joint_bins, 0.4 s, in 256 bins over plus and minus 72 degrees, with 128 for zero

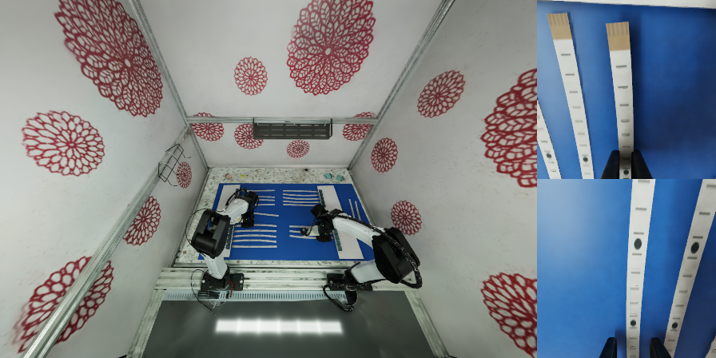R joints 27 88 47 -50 0 -62, 211 -201 24, 1 -1 -100, 100 -2 1, 22. L joints -20 103 63 -51 0 -112, 284 200 23, 0 0 -100, 100 4 0, 8. Camera -94 83 881, 65 0 -76, 0 -100 0

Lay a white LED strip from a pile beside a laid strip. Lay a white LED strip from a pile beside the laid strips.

128 126 134 119 129 128 64 127 128 128 128 128 127 9
